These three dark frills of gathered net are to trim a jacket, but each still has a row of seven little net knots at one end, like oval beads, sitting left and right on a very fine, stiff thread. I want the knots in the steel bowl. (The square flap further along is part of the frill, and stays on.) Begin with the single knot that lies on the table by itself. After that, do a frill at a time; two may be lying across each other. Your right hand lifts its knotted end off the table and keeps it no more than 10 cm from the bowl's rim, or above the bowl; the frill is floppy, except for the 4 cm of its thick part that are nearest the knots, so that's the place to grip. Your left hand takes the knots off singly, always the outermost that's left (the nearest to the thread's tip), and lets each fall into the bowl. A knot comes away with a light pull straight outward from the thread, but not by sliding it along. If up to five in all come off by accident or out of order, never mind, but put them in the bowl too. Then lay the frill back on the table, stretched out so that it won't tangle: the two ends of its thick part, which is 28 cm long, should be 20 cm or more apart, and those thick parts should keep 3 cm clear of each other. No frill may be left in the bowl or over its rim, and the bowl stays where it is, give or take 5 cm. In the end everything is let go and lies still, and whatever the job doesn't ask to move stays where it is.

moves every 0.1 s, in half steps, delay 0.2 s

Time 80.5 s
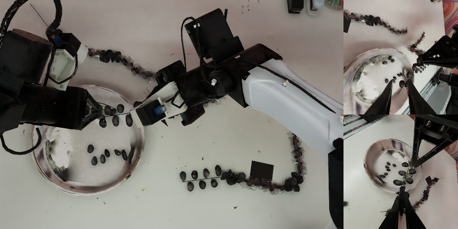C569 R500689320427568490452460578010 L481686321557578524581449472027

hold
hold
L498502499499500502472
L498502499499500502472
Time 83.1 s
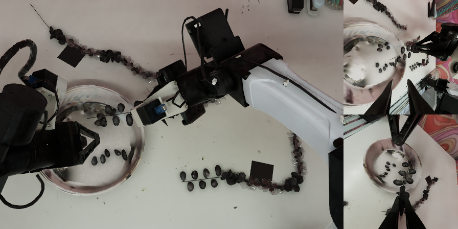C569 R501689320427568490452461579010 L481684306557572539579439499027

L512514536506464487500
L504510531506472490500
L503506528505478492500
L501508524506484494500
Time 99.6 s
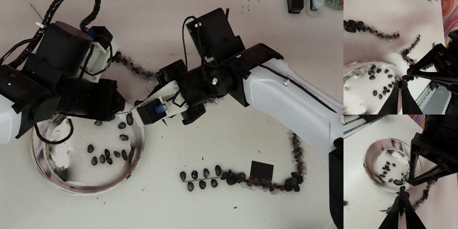C569 R501689321427568491453460579010 L493686326557579522581450471005

L470488517
L461478482496488495518
L460462458497474486518
L470464428499466480514
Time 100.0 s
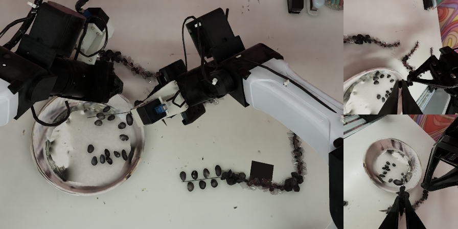C569 R501689320427568490453460579010 L491683331558578524581449471008

L481468419501460477500
L492484424501460479500
L515514448501454477500
L525530476501448477500
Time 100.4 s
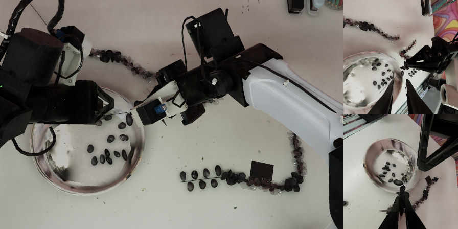C569 R501689320427568490453460579010 L487679317561573531579441483022

L523526501501454479500
L519518526506456480500
L513508542509458479500
L512516541506462483500
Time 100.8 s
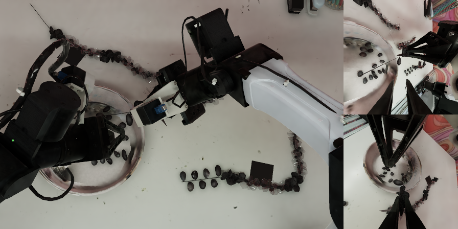C569 R501689320427568490452460579010 L492684310561569539576435496022

L510520533504468486500
L503510525505474489500
L499508523504480493500
L497510519505486496500
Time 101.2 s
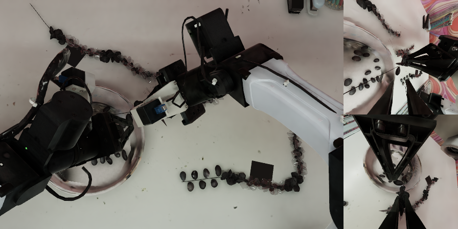C569 R501689320427568490452460579010 L495687314560564548571430505022

L499518516503490499500
L500520514503492499500
L500520512503492499500
L498514511504494500500
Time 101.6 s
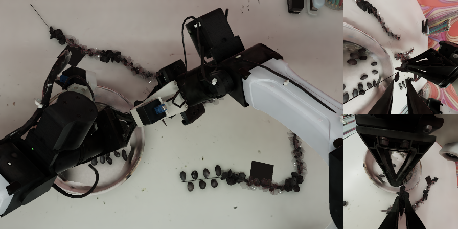C569 R501689320427568490452460579010 L496689316559563550570429507022

L496508507504494500500
L492506505504494500500
L491506503502494501500
L491508503502494501500
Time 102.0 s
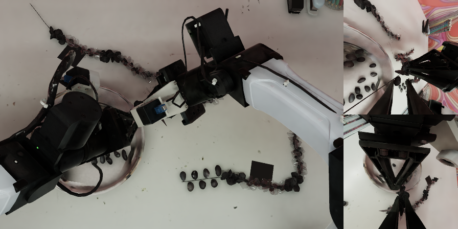C569 R501689320427568490452460579010 L498690317559563550570428507022

L491508503502494501500
L491508503502494501500
L493506503
L496502502
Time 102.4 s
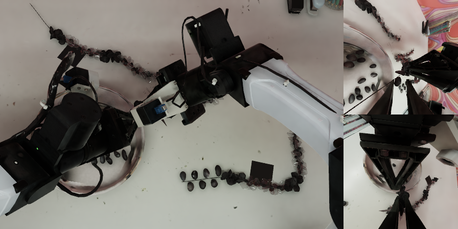C569 R501689320427568490452460579010 L497690317558562552570429508022

hold
hold
hold
hold
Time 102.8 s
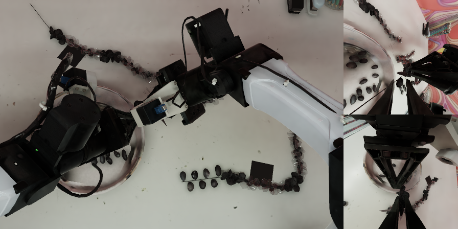C569 R501689320427568490452460579010 L496690318558562553570429508022

L499502497500500500477
L499502497500500500477
L501500498500500500493
L500500500500500500494
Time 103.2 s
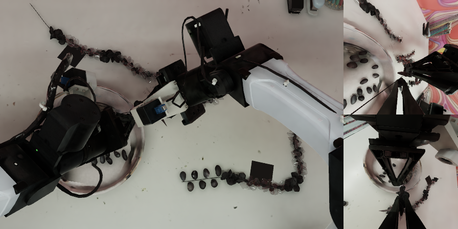C569 R501689320427568490452461579010 L496691317557562553570429508006

L500500500500500500494
L500500500500500500494
L503504485
L506510473
L506514461
L505516458
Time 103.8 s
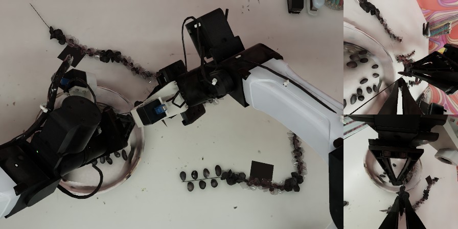C569 R501689320428568490452461579010 L497691316557562553570429508006

L495498471
L487484480505496496494
L473452490506496494516
L464430493505498496516
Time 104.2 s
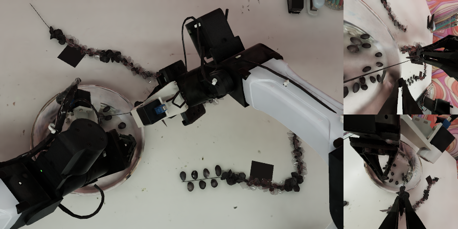C569 R501689320427568490452461579010 L497695309557564551571430509006

L443434492502496501515
L425448490498496506500
L437470491495498508500
L438478486494500510500
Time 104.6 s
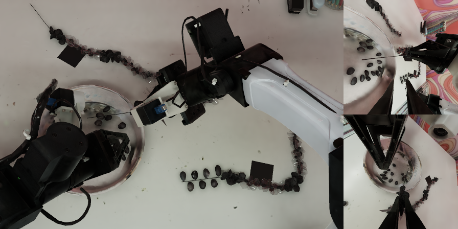C569 R501689320427568490452460579010 L490685308557560556568427508023

L441482484492502512500
L440476485496502509500
L460476488498504506500
L469478489498504506505
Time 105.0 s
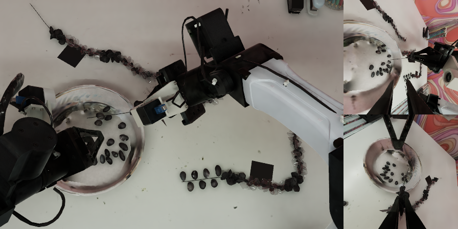C569 R501689320427568490452460579010 L479682307553563556570430513023

L473480490498506506505
L473476494500504504500
L475472494
L480474494
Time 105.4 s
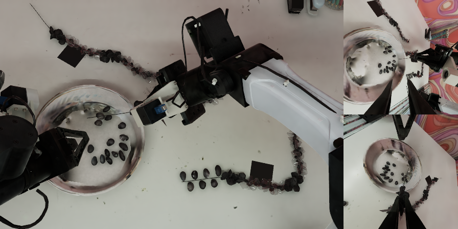C569 R501689320427568490452460579010 L474681306551565556572432514027

L483476494501504503500
L484476495
L486476496
L485476497
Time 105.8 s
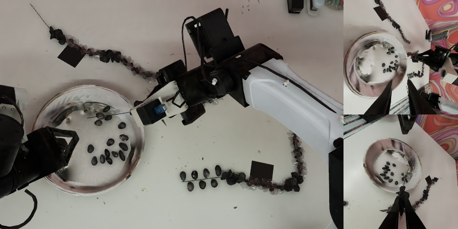C569 R501689320427568490452460579010 L471679305550566556573433515027

L489478498
L497478498
L501478498
L503478499
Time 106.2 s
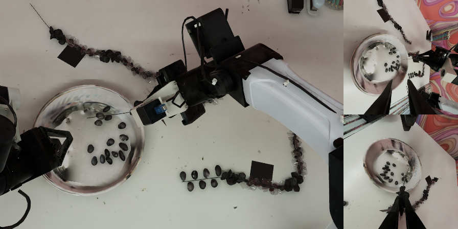C569 R501689320427568490452460579010 L469679305549567555573433516027

L502478501
L502478501
L502482501
L500488500
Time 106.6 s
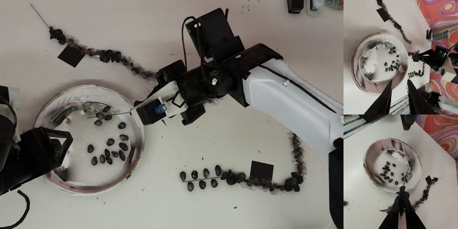C569 R501689320427568490452460579010 L470678305550567555573433514027

hold
hold
hold
hold
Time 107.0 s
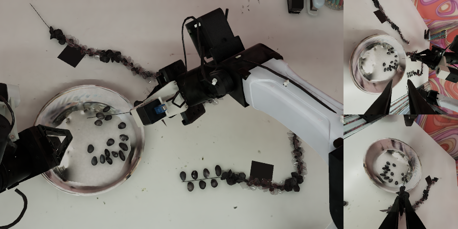C569 R501689320427568490452460579010 L470676304551566555573433513027

hold
R529498533493518503490
R558496566484536506490
R584492592477552509490
R595490604474560512490
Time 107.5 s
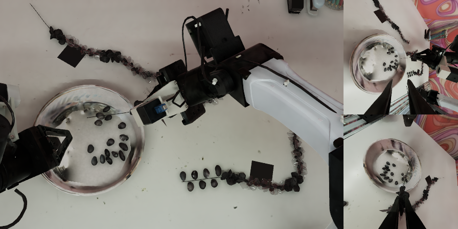C569 R503688323426567492457462582010 L470676304551566555573433513027

R589486598474560512490
R584482595474558512490
R585474597474560512490
R588470599474562512490
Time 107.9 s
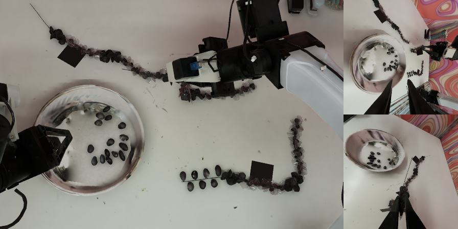C569 R519685339423563509487470595010 L470676304551566555573433513027

R592468597473564509490
R593468596471564508490
R580490608471566505490
R569516618470568502490
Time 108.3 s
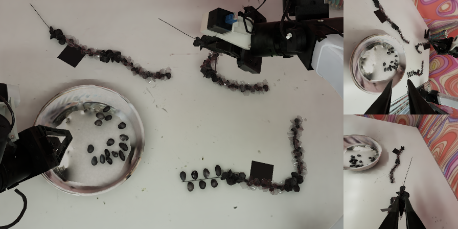C569 R532678354425560527518479596010 L470676304551566555573433513027

R543554625468570501490
R526576630471572498490
R508586629477560495490
R493588626484546492491
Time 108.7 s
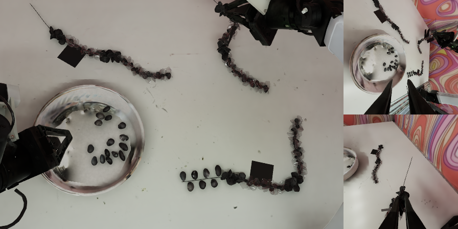C569 R540681371434564540547494588010 L470676304551566555573433513027

R483588620488530490491
R480592613489520488491
R479590596489514488491
R479592577487512487491
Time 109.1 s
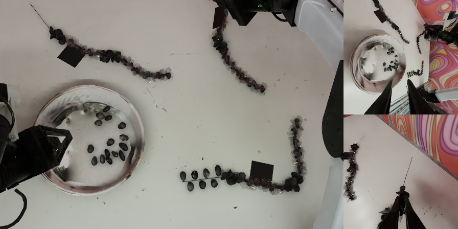C569 R535694390442569544559499581009 L470676304551566555573433513027

R486582555486510489491
R489572543488510490491
R502554523489508491491
R510540511492508490491
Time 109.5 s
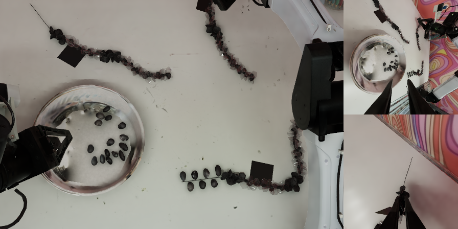C569 R529704401445572542560500580009 L470676304551566555573433513027

R514530504494508491491
R513526506497506493491
R510526506497506493491
R510526506499506494491
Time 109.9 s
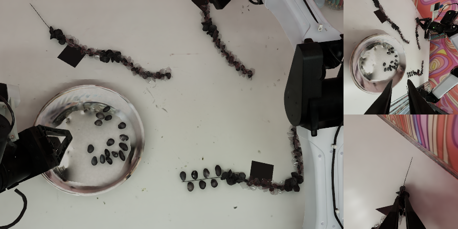C569 R529706402446574541561501579009 L470676304551566555573433513027

R510524506499506494491
R507518504
R505512503
R501506503
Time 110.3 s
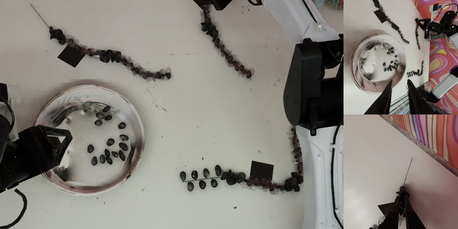C569 R530708402449575541563501578009 L470676304551566555573433513027

hold
hold
hold
hold
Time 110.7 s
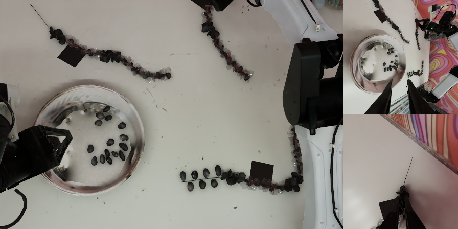C569 R531709403450576542564500577009 L470676304551566555573433513027

hold
hold
R499502497
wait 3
R499500497499498502527
R499500497499498502527
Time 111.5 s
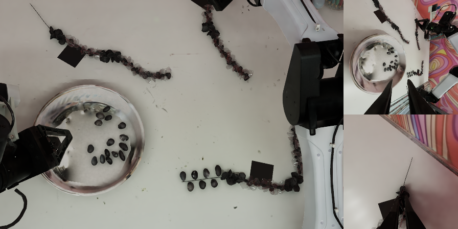C569 R531709403449575542564499577009 L470676305551566555573433513027

R499500497499498502521
hold
hold
hold
